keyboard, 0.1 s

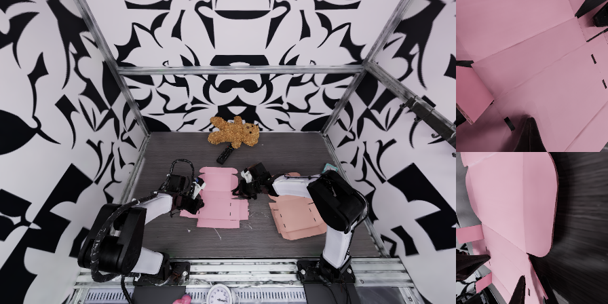R 42 782 362, -68 73 9, 73 69 -4, 17. L -118 786 309, 53 82 22, 77 -36 -52, 0. Camera 802, 0 78 62, 100 0 0

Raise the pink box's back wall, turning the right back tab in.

R> x6 L> a1
